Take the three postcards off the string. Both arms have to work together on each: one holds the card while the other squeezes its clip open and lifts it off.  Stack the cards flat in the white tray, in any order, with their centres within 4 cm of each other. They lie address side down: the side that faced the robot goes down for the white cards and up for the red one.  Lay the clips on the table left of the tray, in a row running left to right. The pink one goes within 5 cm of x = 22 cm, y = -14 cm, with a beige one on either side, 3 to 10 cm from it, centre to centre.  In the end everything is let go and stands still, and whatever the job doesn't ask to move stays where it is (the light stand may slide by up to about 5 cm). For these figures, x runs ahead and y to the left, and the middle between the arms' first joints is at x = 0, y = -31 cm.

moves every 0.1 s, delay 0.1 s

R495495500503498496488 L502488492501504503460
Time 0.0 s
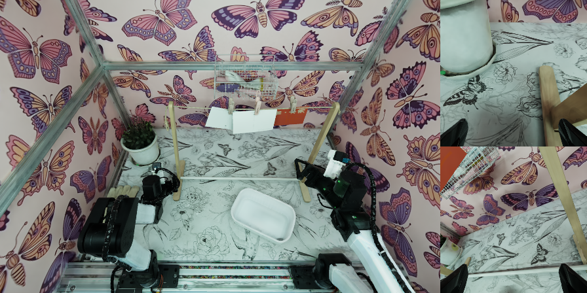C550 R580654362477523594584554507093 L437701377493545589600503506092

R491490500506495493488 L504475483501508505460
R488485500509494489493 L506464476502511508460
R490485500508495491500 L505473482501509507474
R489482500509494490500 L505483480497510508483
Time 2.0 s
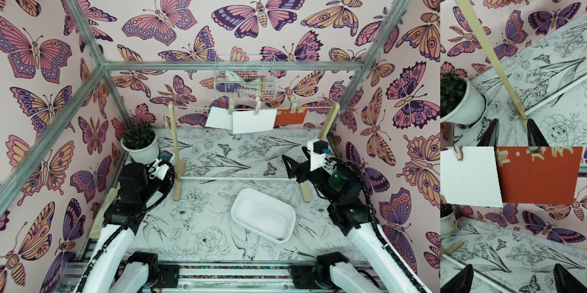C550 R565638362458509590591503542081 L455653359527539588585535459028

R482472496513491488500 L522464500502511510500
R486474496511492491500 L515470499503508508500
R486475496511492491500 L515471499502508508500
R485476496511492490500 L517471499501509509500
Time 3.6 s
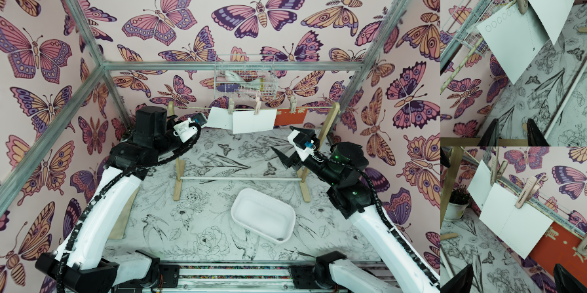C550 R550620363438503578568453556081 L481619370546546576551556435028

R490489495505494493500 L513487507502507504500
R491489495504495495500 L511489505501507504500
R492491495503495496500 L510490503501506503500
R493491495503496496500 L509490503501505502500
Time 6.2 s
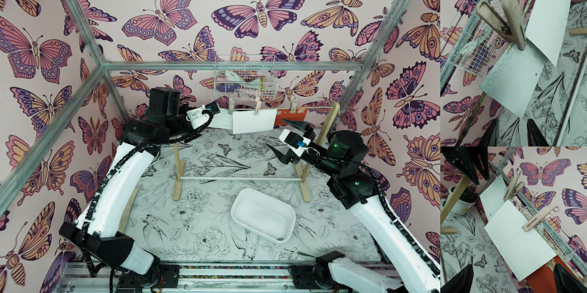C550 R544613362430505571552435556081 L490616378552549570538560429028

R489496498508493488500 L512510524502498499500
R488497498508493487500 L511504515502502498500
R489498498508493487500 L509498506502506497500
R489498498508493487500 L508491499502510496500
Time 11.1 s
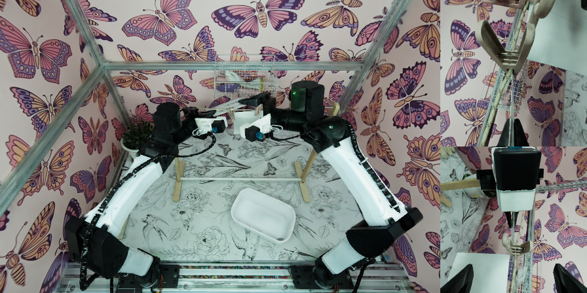C550 R518605373417528548488406533081 L498613386566510575522592468001

R486499505492502505500
R483503508495502503500
R481505511497502502500
R485502510498502501481
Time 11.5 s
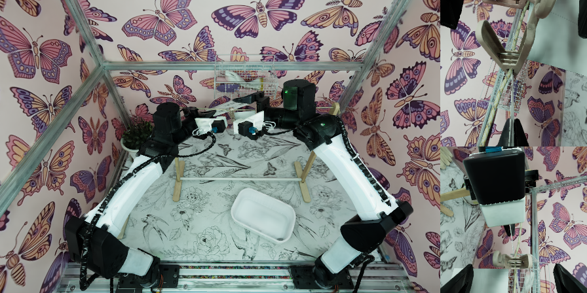C550 R512606375416528546492409540081 L498613386566510575522592468001

R489498509500502502481
R495495505500502502470
R499494502500502502479
R500494500500501501469
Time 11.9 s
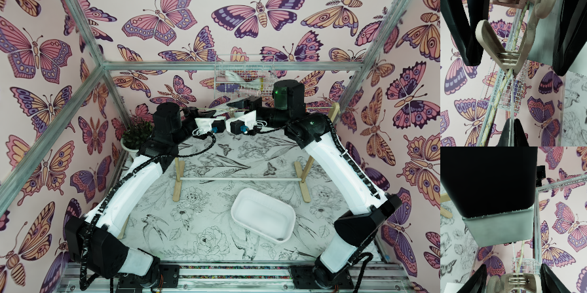C550 R509608377416528547492409541048 L498613386566510575522592468001

R501495500500501501479
R501496500500501501481
R501500500499501500491
R501500500499501500494
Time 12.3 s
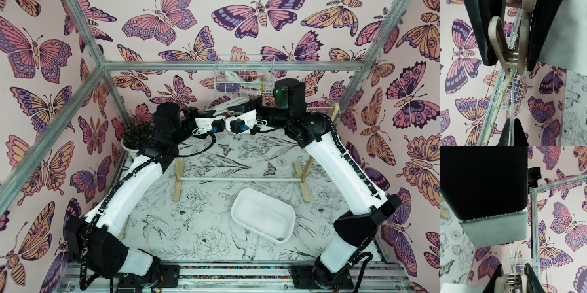C550 R508606377416527547493409541020 L497613386565509575524592468001

hold
hold
hold
R501499497500500500506
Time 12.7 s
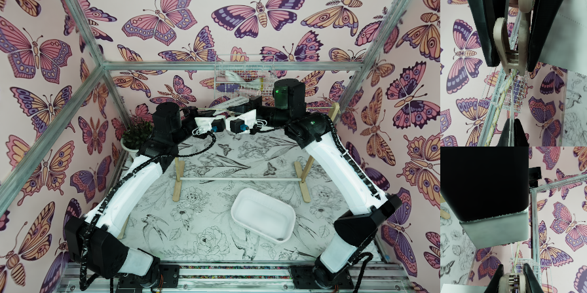C550 R508606377416527547494409541019 L497612386565509575524592468001

R501499494
R501497490
R501496486
R503494482
R506493479
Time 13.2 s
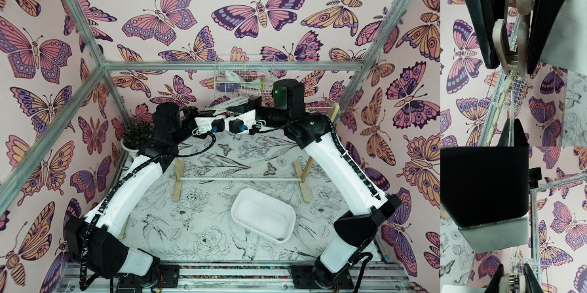C550 R508606377417527548494409541019 L497612386565509575524592469001

R507493478
R507494483
R507496486
R507499488
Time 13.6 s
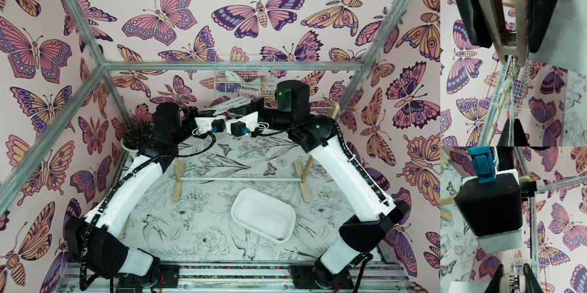C550 R509604373417527548494409541019 L497612386566509575523592469001

R508499488
R510497487
R510496487
R508497489
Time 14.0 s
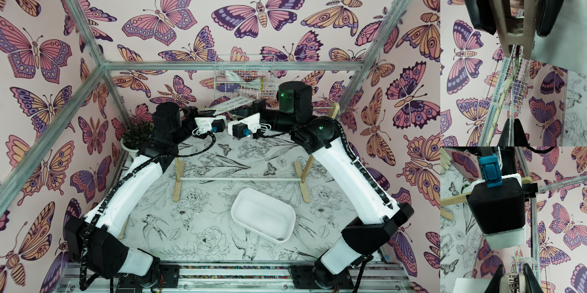C550 R510604371417528548494409541018 L497612386566509575523592469001

R506498492
R504499494
R504500495
R504500494
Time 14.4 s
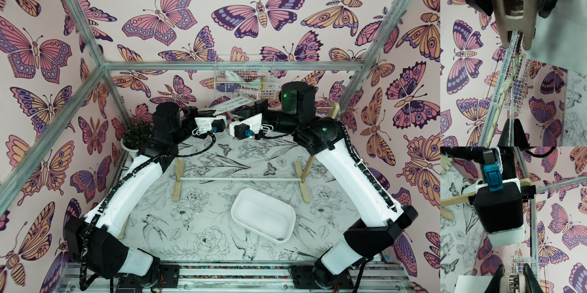C550 R511603370417527548494409541018 L497612386565509575523592469001

R503499495
R502498495
R501497496
R500499498
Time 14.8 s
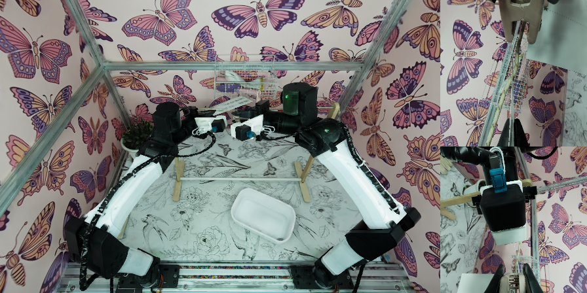C550 R512603368417527548494409541018 L497612386565509575523592469001

hold
hold
hold
hold
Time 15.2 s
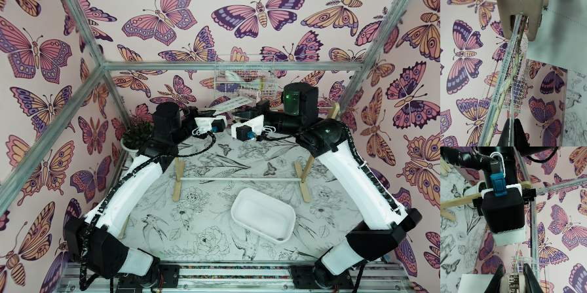C550 R512603368416527547494409541018 L497612386565509575523592469001

hold
R513501494 L498502502500492500500
R526501486 L497503503500484500500
R524499486 L495502504501484500500
R520496486 L493517504500487500500
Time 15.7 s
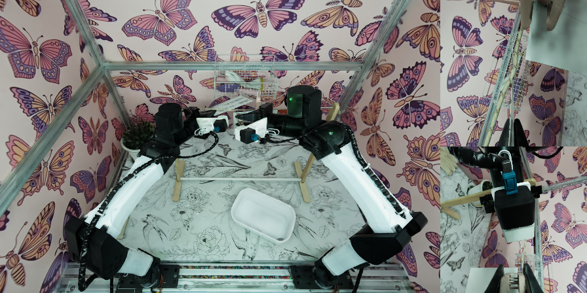C550 R516605366417529547493410543018 L498613386562510578524592470001

R512499488502499499500 L489533507500491499500
R512509492 L491545507500494499500
R509508496500501497500 L493532507502495498500
R510509496499501497500 L493525506504496497500
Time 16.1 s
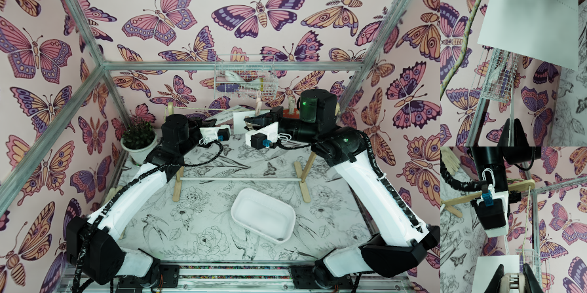C550 R521604362417528548493409542018 L498625386557515581523592467001

R511508495500501497500 L493521506507496496500
R514511494500501496500 L492531506506496496500
R512509495500501497500 L493523505505497497500
R511509495500501497500 L497520502506499498500
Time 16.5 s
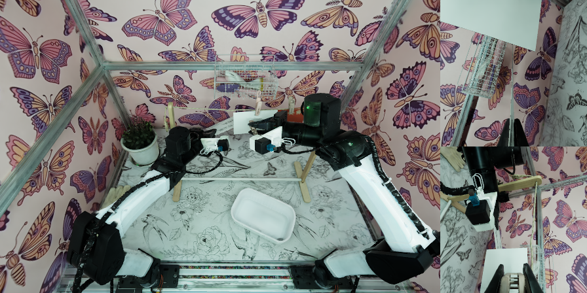C550 R524607360418531548491410542018 L497637386556515581523592467001

R511512496500501496500 L502523499507501500500
R513515497499502495500 L505536495506503503500
R510511498499501496500 L505529496504503502500
R511513498500502496500 L513521489505507505500
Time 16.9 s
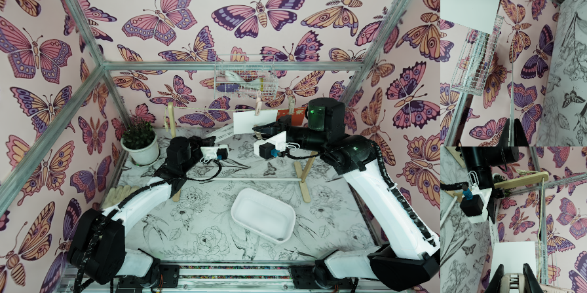C550 R527610358420534549489410543018 L497646385557514581521593469001

R513516498500502495500 L521515481506512508500
R513517498499502495500 L523514478506512508500
R515515499500502494500 L525517473506514510500
R515518499500502494500 L526516470506515511500
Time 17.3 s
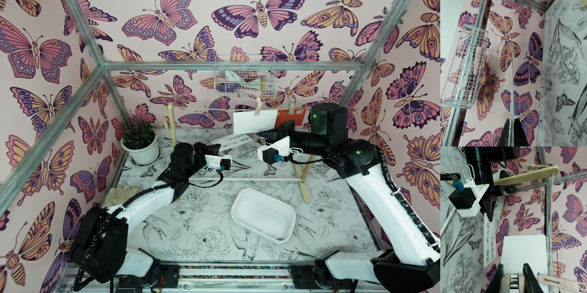C550 R531614357422537550486411544018 L502651380564516575511595470001

R514518499499502494500 L522511473506513510500
R514519498499502494500 L523513471505514511500
R515518498500502494500 L523517470504515513500
R514517498500502494500 L520519473503513512500
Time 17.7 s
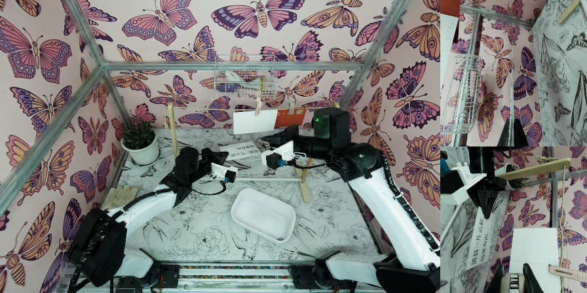C550 R535619356424541551482413545018 L510653372573519566497597475001

R515518498500503494500 L522522471502514513500
R515518499499503493500 L523522469503515514500
R514518500499503494500 L520519472503513512500
R516519501499503493500 L522518471503514512500
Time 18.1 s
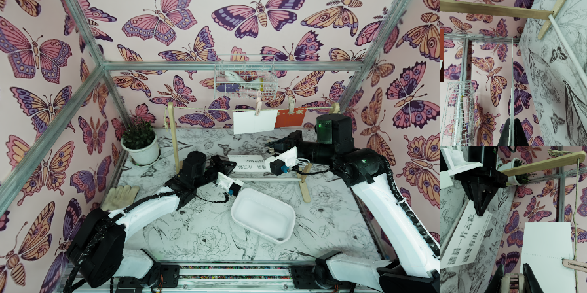C550 R539623355427545551479414546018 L518659363579528554481596479001

R517521500499503492500 L523517471504515513500
R515518500499503493500 L521514475503513511500
R516519499500503493500 L523514474504514511500
R517521499500504493500 L524517474504514513500
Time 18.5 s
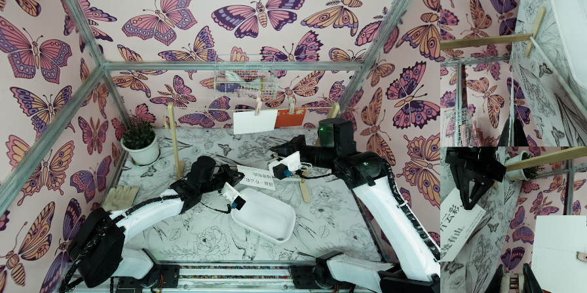C550 R543628354430549552475415547018 L524663353583535543467593486001

R516519499499504493500 L522518477503513512500
R516518500499503493500 L522521476502513513500
R515518501499503493500 L520522478502512513500
R516520500499503493500 L521521478502512512500
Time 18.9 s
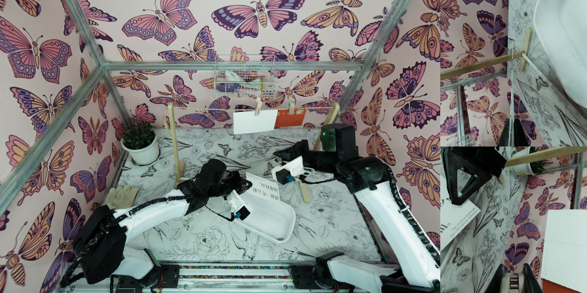C550 R547632353434553553473417548018 L531666345584543532456590496001

R511515500499503494500 L514517485501508509500
R510512500500502495500 L510516489501506508500
R509511501500502495500 L509514491501505507500
R510512501499502495500 L511513491502506507500
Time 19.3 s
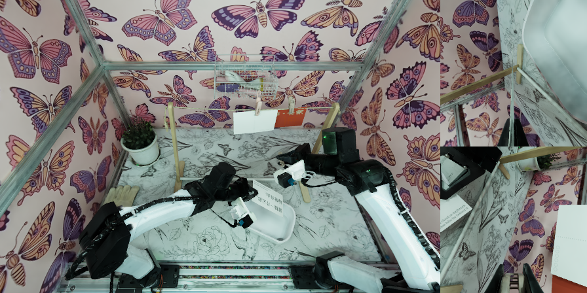C550 R550636353436555554470418549018 L536669339583550524448586502001

R509511501499503495500 L510513492501505507500
R509510501499503496500 L508513494501504506500
R508510500499502496500 L507512495501503505500
R508509501499502496500 L507512496501502505500
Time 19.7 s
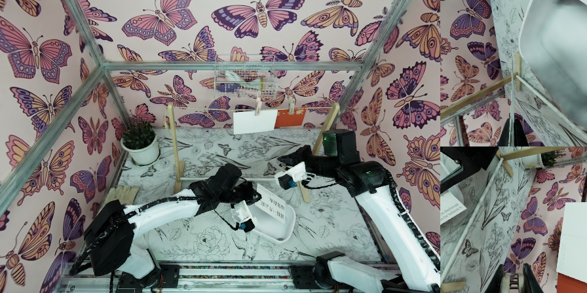C550 R551638352438557554469419550018 L539670336582553519445583507001

R507509501499502496500 L507511496501502505500
R507509501499502496500 L507510497501502505500
R507508501499502497500 L505509499500501504500
R506507501499502497500 L503509501500500503500
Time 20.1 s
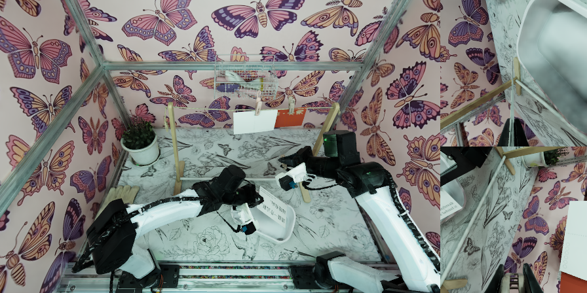C550 R552639352439558554468420550018 L540671334581555517443581510001

R505506501499502497500 L502509502
R504505501 L502509502
R504505501 L502508502
R503505501 L502508502
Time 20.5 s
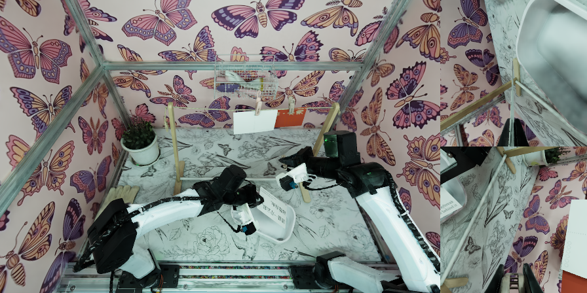C550 R553639352440558554467420550018 L540672333581556517442581511001

R503504501 L502507502
R502503501 L501503501
R501502500
hold
